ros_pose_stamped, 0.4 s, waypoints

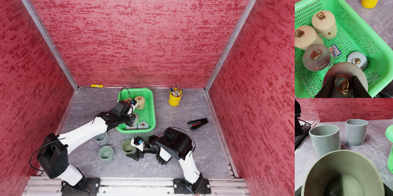R 196 52 51, 9 97 -22, 100 -9 -1, 82. L 356 41 166, 56 -34 -76, -53 -85 -1, 29. Camera -96 -51 923, 62 0 -78, 1 -100 1
right_pose: {position: {x: 0.1957, y: 0.0520, z: 0.0509}, orientation: {x: -0.580, y: -0.522, z: -0.460, w: 0.424}}
right_gripper: {position: 0.0817}
left_pose: {position: {x: 0.3563, y: 0.0412, z: 0.1660}, orientation: {x: 0.901, y: -0.259, z: 0.335, w: 0.092}}
left_gripper: {position: 0.0288}

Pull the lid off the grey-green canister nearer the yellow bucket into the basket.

right_pose: {position: {x: 0.1929, y: 0.0436, z: 0.0508}, orientation: {x: -0.575, y: -0.527, z: -0.456, w: 0.429}}
right_gripper: {position: 0.0412}
left_pose: {position: {x: 0.4226, y: -0.0050, z: 0.1607}, orientation: {x: 0.910, y: -0.157, z: 0.378, w: 0.064}}
left_gripper: {position: 0.0168}
